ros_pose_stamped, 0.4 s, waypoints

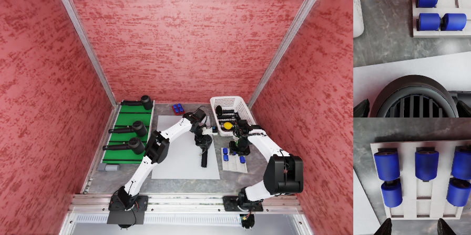R 252 -302 88, -3 0 -100, -13 -99 0, 45. L 352 -142 77, -13 -60 -79, -99 15 5, 90. Camera -119 57 893, 63 0 -78, 0 -100 1
right_pose: {position: {x: 0.2516, y: -0.3020, z: 0.0879}, orientation: {x: 0.998, y: -0.066, z: -0.013, w: 0.000}}
right_gripper: {position: 0.0454}
left_pose: {position: {x: 0.3520, y: -0.1422, z: 0.0771}, orientation: {x: 0.623, y: -0.711, z: 0.193, w: 0.262}}
left_gripper: {position: 0.0899}

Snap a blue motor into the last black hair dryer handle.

right_pose: {position: {x: 0.2443, y: -0.3494, z: 0.0745}, orientation: {x: 0.996, y: -0.054, z: -0.068, w: 0.002}}
right_gripper: {position: 0.0451}
left_pose: {position: {x: 0.3522, y: -0.1500, z: 0.0725}, orientation: {x: 0.619, y: -0.712, z: 0.212, w: 0.254}}
left_gripper: {position: 0.0908}
